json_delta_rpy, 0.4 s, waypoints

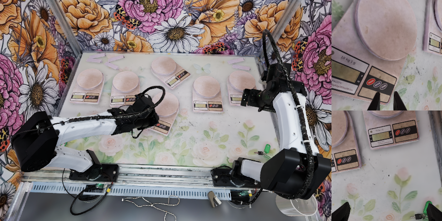R 265 -363 191, 39 -8 -92, -22 -98 0, 92. L 231 54 94, 49 -41 -77, 11 -84 52, 17. Camera -167 -12 842, 51 2 -86, 4 -100 0

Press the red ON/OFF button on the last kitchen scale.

{"right": {"position": {"x": 0.2, "y": -0.1, "z": 0.2}, "rotation": {"roll": 0.0, "pitch": -0.1, "yaw": 0.0}, "grip": 1.00}, "left": {"position": {"x": 4.3, "y": -7.6, "z": -13.6}, "rotation": {"roll": 14.8, "pitch": 4.9, "yaw": -17.7}, "grip": 0.00}}
